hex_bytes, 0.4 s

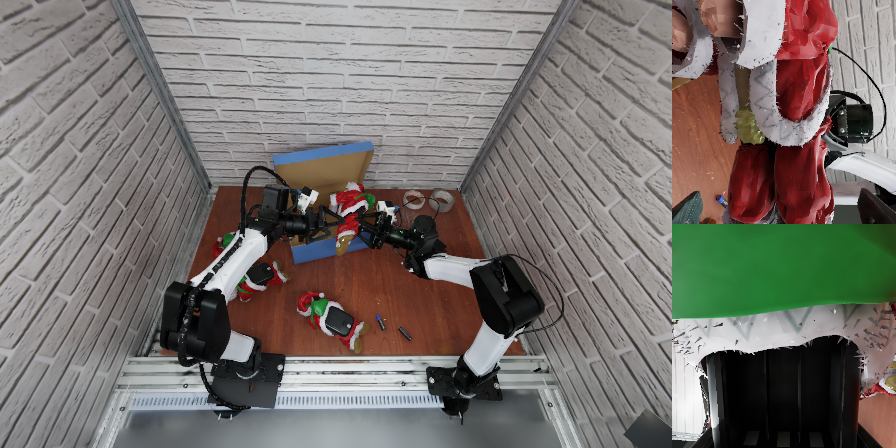R 91 637 488, -95 -7 29, -5 100 8, 67. L 16 618 464, 93 32 20, 36 -91 -20, 93. Camera 886, 3 79 61, 100 -4 0

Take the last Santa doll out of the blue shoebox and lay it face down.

805808803800800800B8A7FC8037757F57FF80001F
